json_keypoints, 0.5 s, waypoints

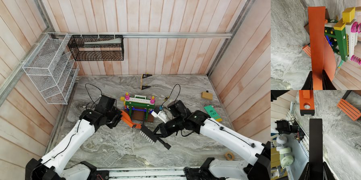R 164 -35 175, -8 74 -67, 48 -55 -68, 23. L 267 143 171, 43 -40 -81, 62 -53 59, 16. Camera -123 71 887, 63 -2 -78, -2 -100 0
{"right": {"points": [174.2, -124.4, 254.7, 153.7, -23.6, 189.4, 174.4, -47.3, 160.4]}, "left": {"points": [215.6, 191.6, 268.5, 278.1, 133.8, 182.0, 255.8, 152.9, 160.7]}}

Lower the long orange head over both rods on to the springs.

{"right": {"points": [177.0, -117.7, 261.8, 160.0, -19.8, 193.7, 170.1, -29.8, 179.7]}, "left": {"points": [222.5, 184.1, 280.2, 289.1, 120.8, 202.4, 278.7, 130.3, 188.3]}}
